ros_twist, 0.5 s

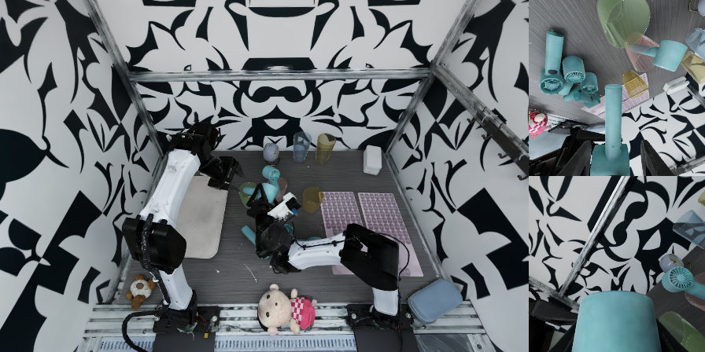R 319 58 258, 99 0 12, 10 -58 -81, 53. L 352 142 261, 11 -58 -81, 87 -34 36, 44. Camera -119 66 887, 62 -1 -78, -1 -100 0

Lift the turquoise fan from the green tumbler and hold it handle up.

right_twist: {linear: {x: 0.000, y: 0.000, z: 0.000}, angular: {x: 0.00, y: 0.00, z: 0.00}}
right_gripper: {position: 0.040}
left_twist: {linear: {x: 0.001, y: -0.007, z: -0.001}, angular: {x: 0.00, y: 0.00, z: 0.00}}
left_gripper: {position: 0.044}
